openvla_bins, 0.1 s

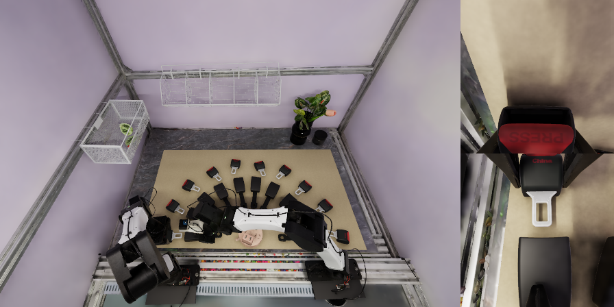R -138 334 842, -60 52 62, -3 -78 63, 0. L -264 346 857, 26 59 77, -4 -79 61, 50. Camera 912, -2 -61 -79

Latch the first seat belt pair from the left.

128 128 128 128 128 128 0 131 129 129 128 126 128 93
